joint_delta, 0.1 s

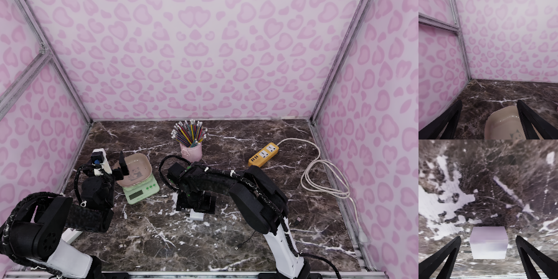R joints 50 120 85 -55 1 56, 245 -4 24, -1 0 -100, -10 -100 0, 92. L joints -6 90 15 77 -16 4, 382 316 185, 98 19 3, 19 -98 -5, 92. Camera -132 -66 886, 64 2 -76, 1 -100 -2

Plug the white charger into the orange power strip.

R500498497506500496500
